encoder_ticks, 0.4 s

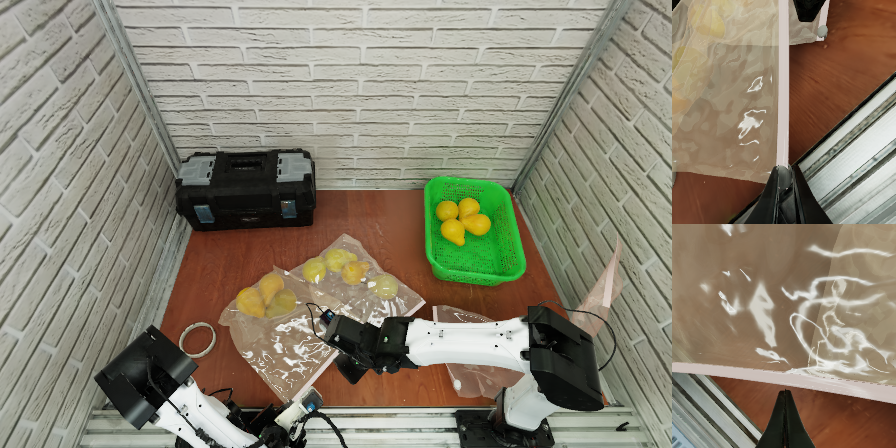R joints 72 95 60 -33 7 25, 134 38 69, 22 31 -93, 72 -70 -7, 0. L joints -126 76 28 -62 -43 -85, 35 162 52, 69 -19 -70, -59 -70 -40, 12. Camera -127 67 883, 63 -1 -78, -1 -100 0
2866,3134,2732,1670,2122,2334,0,617,2907,2364,1340,1564,1083,12

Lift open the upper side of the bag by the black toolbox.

2843,3200,2805,1665,2113,2314,0,617,2908,2365,1340,1564,1083,0
